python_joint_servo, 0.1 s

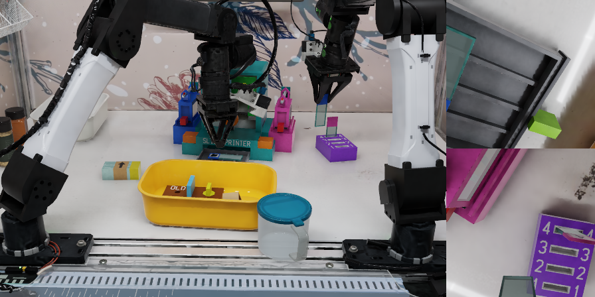R joints 11 105 94 -61 -3 -11, 406 -221 146, 28 12 -95, 37 -93 -1, 26. L joints -42 129 116 -79 5 32, 311 9 81, -9 -4 -99, -95 -28 10, 36. Camera -704 -27 467, 93 2 -37, 3 -100 0
right.servo_j([0.183, 1.840, 1.638, -1.066, -0.059, -0.197])
right.gripper.move(0.026)
left.servo_j([-0.736, 2.255, 2.024, -1.381, 0.094, 0.566])
left.gripper.move(0.036)

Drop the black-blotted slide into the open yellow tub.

right.servo_j([0.113, 1.876, 1.674, -1.103, -0.030, -0.159])
right.gripper.move(0.019)
left.servo_j([-0.764, 2.266, 2.059, -1.280, -0.046, 0.890])
left.gripper.move(0.035)
